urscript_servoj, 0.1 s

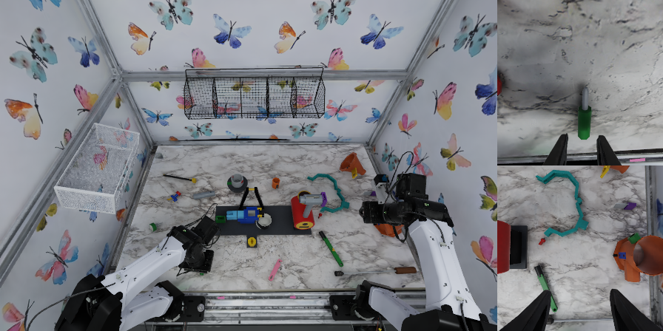R joints -14 61 60 -61 -6 -12, 246 -347 191, 47 0 -88, -1 -100 -1, 65. L joints -34 64 32 -58 0 -27, 122 227 39, 2 0 -100, -12 -99 0, 29. Camera -114 60 881, 63 0 -77, -1 -100 0
servoj([-0.2511, 1.0680, 1.0399, -1.0601, -0.1113, -0.2179]) # right
rq_move(75) # right
servoj([-0.5895, 1.1095, 0.5627, -1.0073, -0.0035, -0.4697]) # left
rq_move(174) # left

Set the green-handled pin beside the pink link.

rq_move(77) # right
servoj([-0.5993, 1.1278, 0.5384, -0.9507, -0.0021, -0.4788]) # left
rq_move(172) # left
